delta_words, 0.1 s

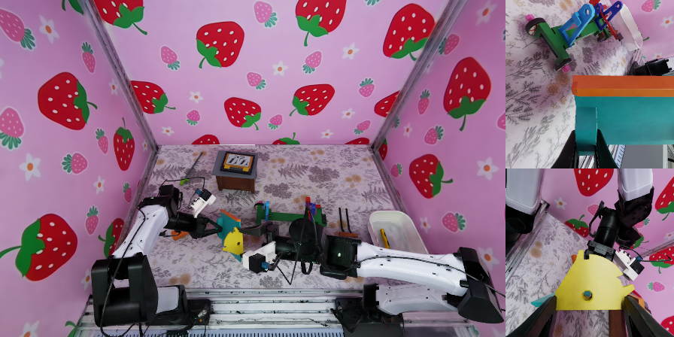R -26 618 247, -93 29 23, -4 -69 73, 66. L -123 726 339, 83 55 6, 47 -65 -60, 14. Camera 885, -1 77 64, 100 1 0

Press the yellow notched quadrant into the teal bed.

R left 2 down 1 away 2 cw 1 tipleft 1 close 41 L up 1 tipaway 0 close 14
